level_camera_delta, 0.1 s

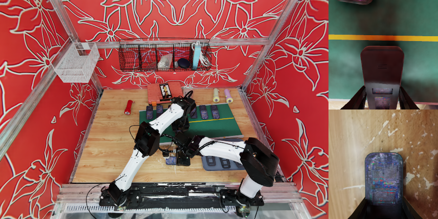R 60 838 280, -32 95 -1, 3 2 100, 47. L 75 807 456, -1 100 -1, 100 2 10, 47. Camera 864, -2 79 61, 100 2 0

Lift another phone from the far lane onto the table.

R494495498501497503456 L507500500501501499456
